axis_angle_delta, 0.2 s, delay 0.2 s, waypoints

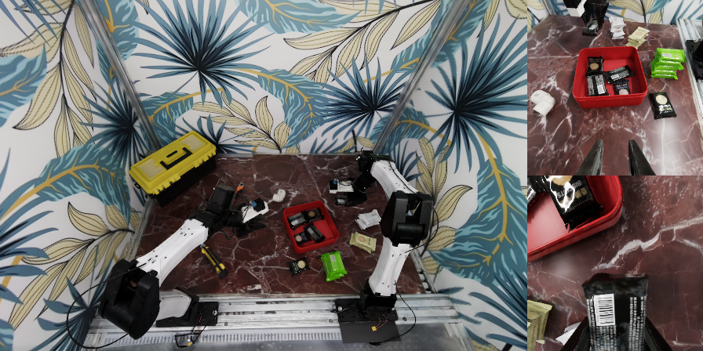R 393 -312 91, -1 20 -98, 99 -13 -3, 42. L 251 53 174, 13 -83 -54, -99 -16 1, 22. Camera -109 70 895, 62 -3 -78, -2 -100 2

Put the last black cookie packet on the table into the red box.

right position: -3.8 5.1 1.4; rotation: -0.04 -0.09 -0.99 15.9; gripper: 4.0
left position: 0.0 0.0 0.0; rotation: -0.72 -0.64 0.28 0.2; gripper: 2.2
